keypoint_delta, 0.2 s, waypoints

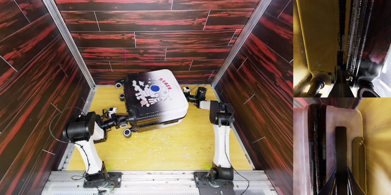R 245 728 594, -97 7 24, 7 100 0, 23. L -146 695 389, 90 2 43, 0 -100 4, 0. Camera 797, -1 78 63, 100 1 0

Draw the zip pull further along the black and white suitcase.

R500500500502523500498477500 L519494451503504497501513497
